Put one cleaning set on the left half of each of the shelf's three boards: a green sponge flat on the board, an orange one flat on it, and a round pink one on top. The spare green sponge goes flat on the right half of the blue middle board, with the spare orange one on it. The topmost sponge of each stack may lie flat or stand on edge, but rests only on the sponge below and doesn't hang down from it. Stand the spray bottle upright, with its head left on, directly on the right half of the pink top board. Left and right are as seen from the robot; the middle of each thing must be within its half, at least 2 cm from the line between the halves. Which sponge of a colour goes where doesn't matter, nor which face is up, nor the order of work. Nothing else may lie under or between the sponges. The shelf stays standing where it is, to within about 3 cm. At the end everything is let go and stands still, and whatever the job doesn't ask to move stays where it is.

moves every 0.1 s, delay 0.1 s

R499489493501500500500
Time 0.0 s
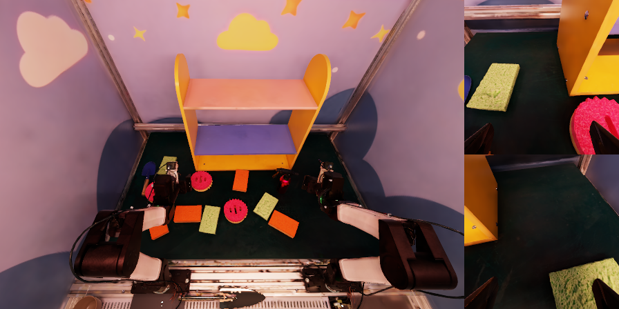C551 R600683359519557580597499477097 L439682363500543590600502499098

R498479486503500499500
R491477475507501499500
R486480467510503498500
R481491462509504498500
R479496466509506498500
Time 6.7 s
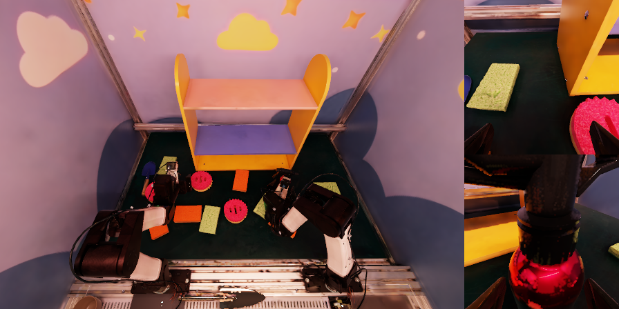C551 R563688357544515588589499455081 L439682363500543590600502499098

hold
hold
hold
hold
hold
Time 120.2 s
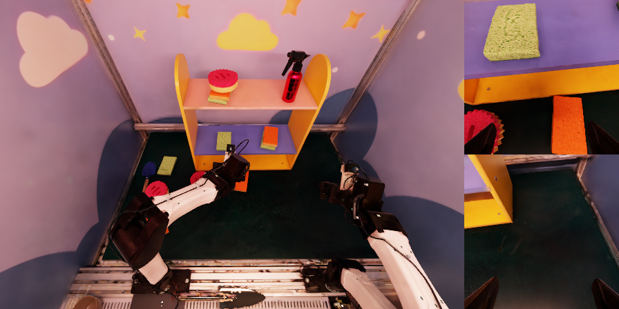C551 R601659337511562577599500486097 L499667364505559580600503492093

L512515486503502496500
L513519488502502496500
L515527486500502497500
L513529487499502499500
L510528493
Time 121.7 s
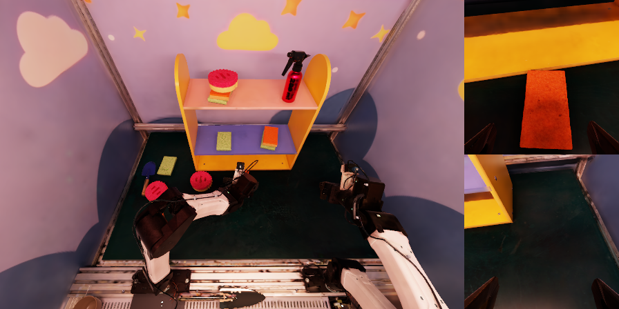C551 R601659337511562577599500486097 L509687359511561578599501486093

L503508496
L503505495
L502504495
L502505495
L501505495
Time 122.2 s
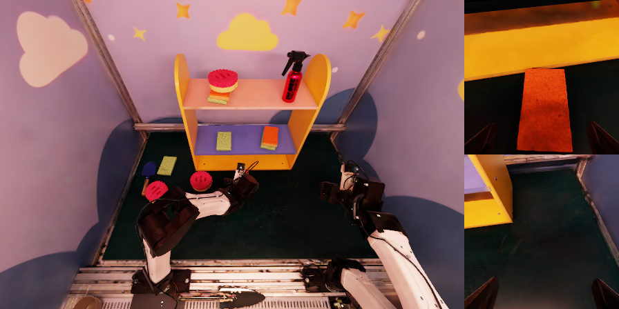C551 R601659337511562577599500486097 L510689359511561578599501485093

L501504496
L502502498
hold
hold
hold
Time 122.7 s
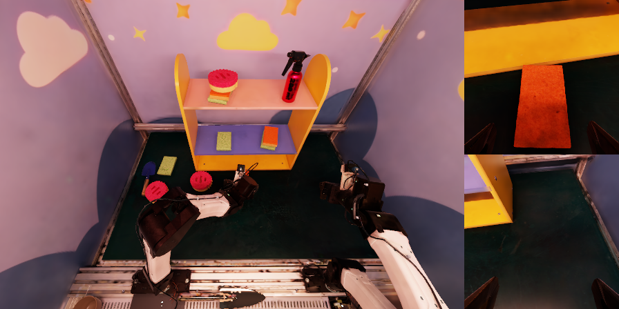C551 R601659337511562577599500486097 L510690358513561578599500484093

hold
hold
L501508508
L503514515
L504518519499501501500
L505512522
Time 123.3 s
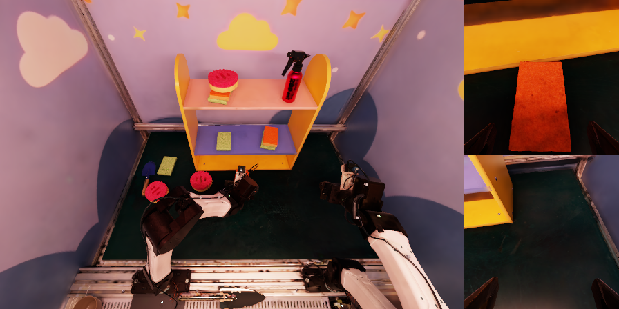C551 R601659337511562577599500486097 L511694358513563577599500484093

L505502523
L507496522503500499500
L507497518503501499500
L505498516
L502499515
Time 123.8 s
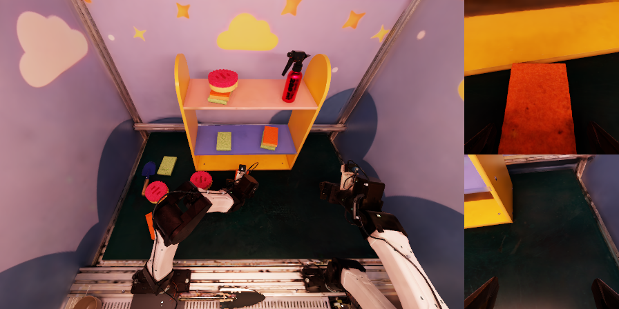C551 R601659337511562577599500486097 L512699363513563576599500483093

L502499516
L503498516
L504497514
L503495512
L502495510
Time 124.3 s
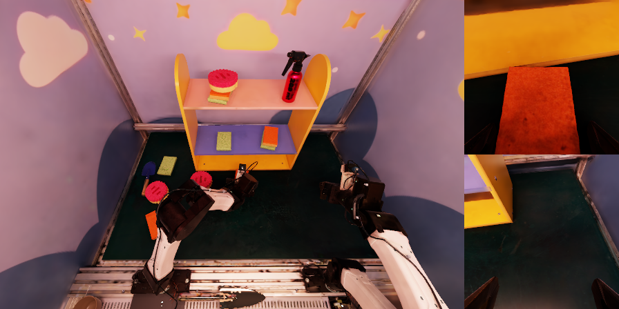C551 R601659337511562577599500486097 L513700365513563577599500483093

L501495509
L501495509
L501496509
L500496507
L500498504
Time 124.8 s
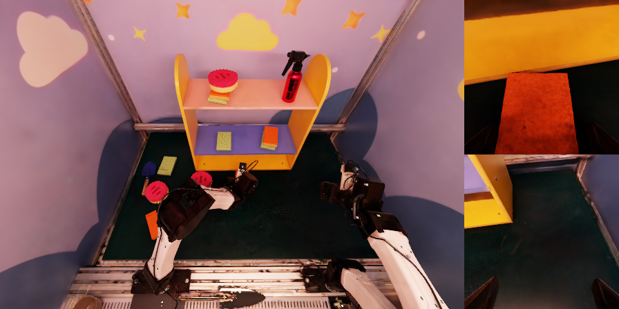C551 R601659337511562577599500486097 L513700367514562577599500483093

hold
hold
hold
hold
hold
L500500500500500500460
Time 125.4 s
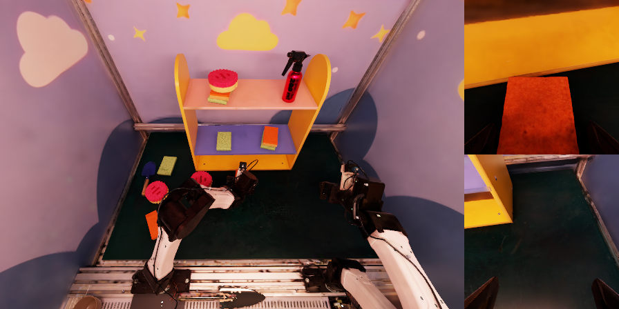C551 R601659337511562577599500486097 L513699368514562577598500483093

L500499500500500500460
L500500500500500500460
L500500500500500500460
L500500500500500500460
L500500500500500500460
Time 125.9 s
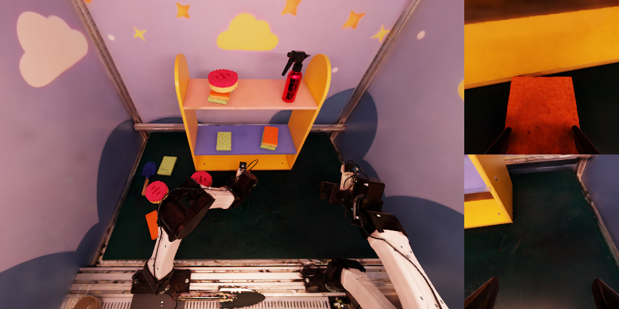C551 R601659337511562577599500486097 L513699368514562577598500483054

L500500500500500500460
L500490499
L499481498
L497468494500499500490
L495456489500498500490
L497458491
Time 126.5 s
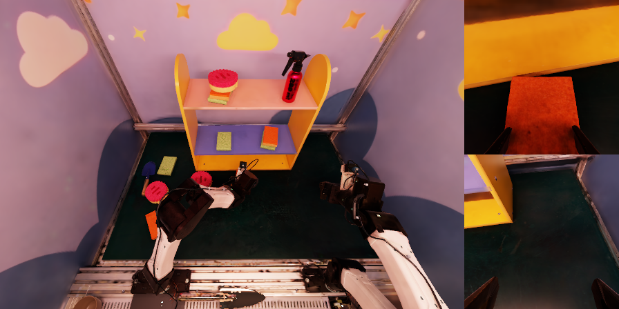C551 R601659337511562577599500486097 L512698367513563577598501483054

L498468494502498499490
L497484495
L495494494
L496494494
L496493495
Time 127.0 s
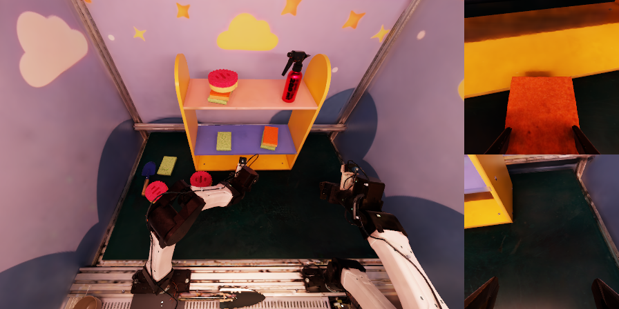C551 R601659337511562577599500486097 L512690367513562577599500483054

L497492496
L497492497
L497495498
L498500499
L498505498
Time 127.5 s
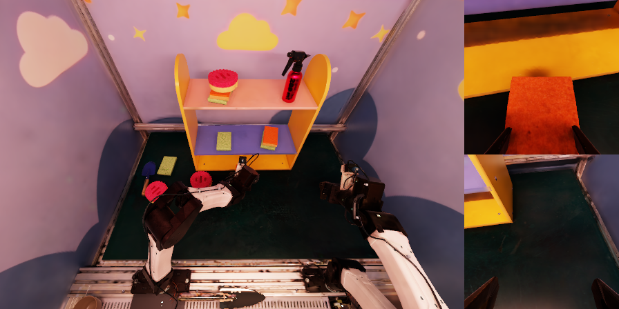C551 R601659337511562577599500486097 L512687366512561578599500485054

L499506498
L499505498
L500503499
L501502500
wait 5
L496484492501499499490
L491467483503497499490
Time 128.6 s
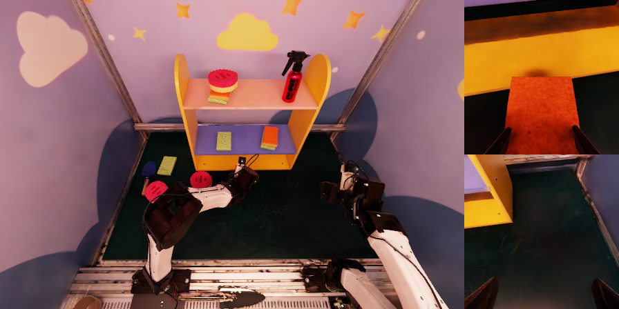C551 R601659337511562577599500486097 L511688366512562578599501485055

L484446477507495499490
L479428478511493498490
L473424491512492498490
L468429502511491500490
L466444522507491502490
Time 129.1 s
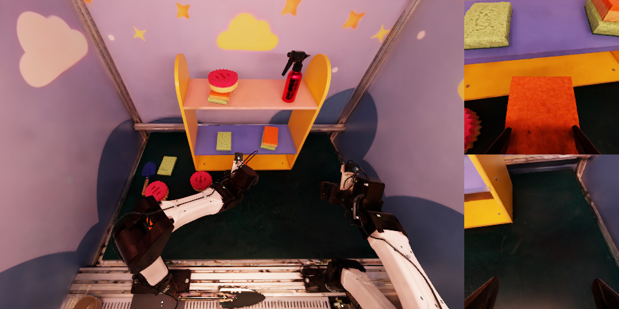C551 R601659337511562577599500486097 L507665358511552585599498489055

L466450539505492503490
L471464549502494502490
L480481548499497503490
L490500544494501504490
L497510531493503504490
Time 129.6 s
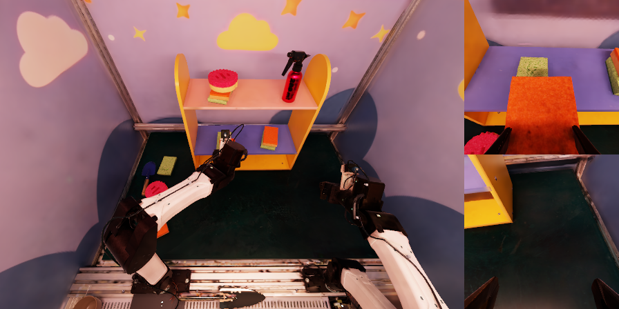C551 R601659337511562577599500486097 L495648374500546589600497501055

L498508531492504503490
L498503535492504501490
L497500544492503500490
L496503534493503500490
L497510527492503501490
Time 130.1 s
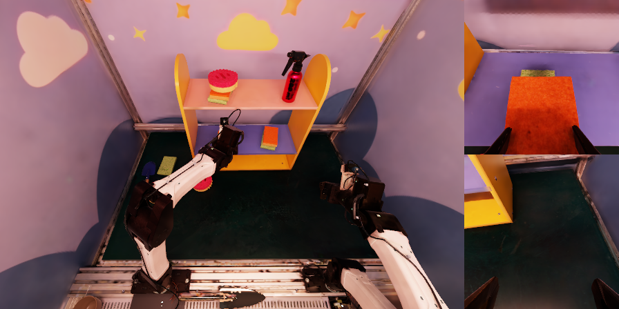C551 R601659337511562577599500486097 L493649389498552585600499503055

L500513522492504501490
L501511524493504501490
L499511522494503501490
L497509518495503501490
L498506513496503500490
